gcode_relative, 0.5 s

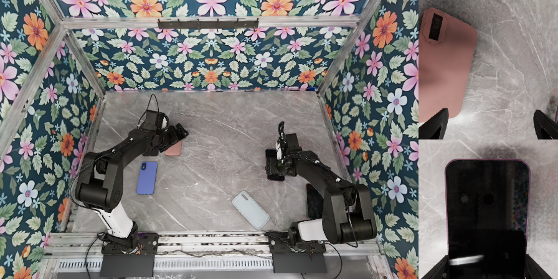R 280 -265 49, 29 8 -95, -5 -99 -10, 71. L 407 147 90, 43 -46 -78, 19 -79 58, 94. Camera -121 10 970, 51 0 -86, -1 -100 -1

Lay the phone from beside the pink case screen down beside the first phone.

T1 G91 G1 X6.7 Y43.2 Z22.6 A13.5 B-1.6 C-1.6 S55.1
T2 G91 G1 X-4.8 Y-12.5 Z8.7 A-10.0 B-1.1 C-0.4 S94.7
